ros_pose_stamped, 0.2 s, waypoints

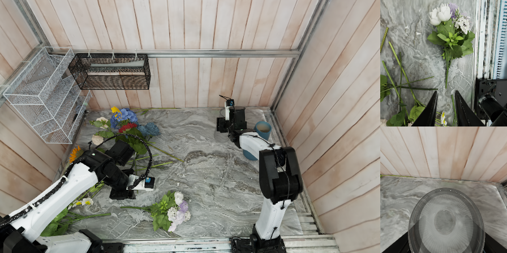R 530 -237 150, 83 8 -55, 9 -100 0, 72. L 174 158 159, -3 -26 -97, -100 6 1, 30. Camera -117 -42 901, 63 -2 -77, -3 -100 0
right_pose: {position: {x: 0.5305, y: -0.2372, z: 0.1500}, orientation: {x: -0.881, y: -0.040, z: -0.471, w: 0.023}}
right_gripper: {position: 0.0722}
left_pose: {position: {x: 0.1739, y: 0.1578, z: 0.1595}, orientation: {x: 0.679, y: -0.722, z: 0.086, w: 0.099}}
left_gripper: {position: 0.0298}

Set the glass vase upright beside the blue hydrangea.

right_pose: {position: {x: 0.5313, y: -0.2368, z: 0.1573}, orientation: {x: -0.881, y: -0.039, z: -0.471, w: 0.022}}
right_gripper: {position: 0.0664}
left_pose: {position: {x: 0.1828, y: 0.1701, z: 0.1714}, orientation: {x: 0.766, y: -0.631, z: 0.090, w: 0.081}}
left_gripper: {position: 0.0302}
